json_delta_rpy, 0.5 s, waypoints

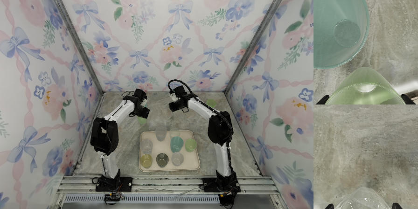R 493 -68 101, 45 22 -87, 45 -89 0, 62. L 417 170 113, 32 -11 -94, -32 -95 0, 76. Camera -123 58 873, 64 1 -77, 1 -100 0

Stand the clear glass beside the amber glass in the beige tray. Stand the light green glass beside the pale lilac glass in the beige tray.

{"right": {"position": {"x": -145.8, "y": -62.2, "z": 17.1}, "rotation": {"roll": 1.7, "pitch": -2.6, "yaw": -9.2}, "grip": 0.23}, "left": {"position": {"x": -109.6, "y": -34.7, "z": 37.5}, "rotation": {"roll": -1.0, "pitch": -3.2, "yaw": -11.8}, "grip": 0.38}}
